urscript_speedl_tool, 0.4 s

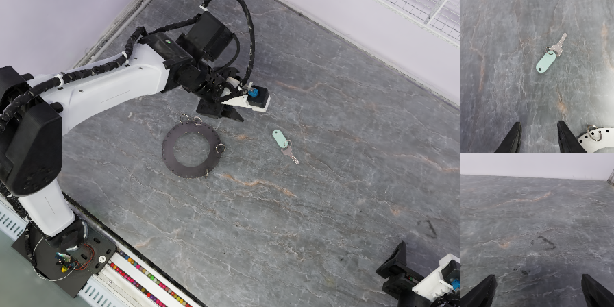R 378 707 -19, 48 45 76, 85 -1 -53, 90. L 23 683 293, 59 80 -11, -35 13 -93, 36. Camera 769, 0 96 27, 100 0 0

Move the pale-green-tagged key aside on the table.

speedl(in_tool([0.000, 0.000, 0.000, 0.00, 0.00, 0.00]), a=5) # right
rq_move(0) # right
speedl(in_tool([0.048, -0.001, 0.080, -0.23, -0.16, 0.57]), a=5) # left
rq_move(153) # left
